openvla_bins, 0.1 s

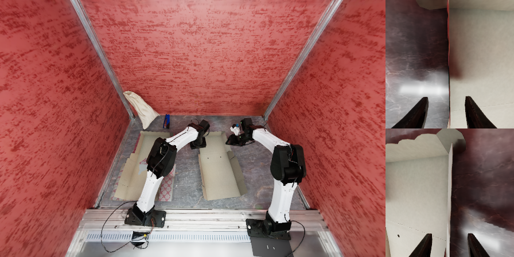R 259 105 889, -44 38 82, 90 17 40, 42. L 38 127 877, 8 48 87, 99 -15 -1, 45. Camera 800, 1 -63 -77

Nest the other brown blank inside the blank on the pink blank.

128 128 128 128 128 128 123 128 128 128 128 128 128 130
